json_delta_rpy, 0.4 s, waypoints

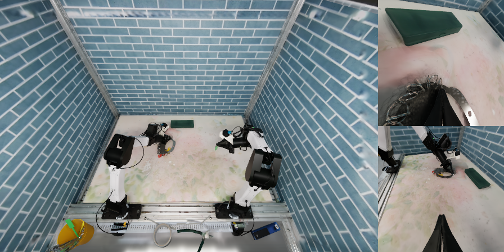R 323 -238 181, 19 86 -47, 98 -22 0, 2. L 481 85 23, 46 -64 -62, -53 -75 38, 1. Camera -131 -50 894, 65 -1 -76, -1 -100 1

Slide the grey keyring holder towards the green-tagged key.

{"right": {"position": {"x": -1.2, "y": -0.3, "z": -3.7}, "rotation": {"roll": -0.6, "pitch": 0.4, "yaw": 0.1}, "grip": 0.00}, "left": {"position": {"x": -22.3, "y": -61.5, "z": 6.4}, "rotation": {"roll": 0.4, "pitch": -1.2, "yaw": -15.3}, "grip": 0.00}}
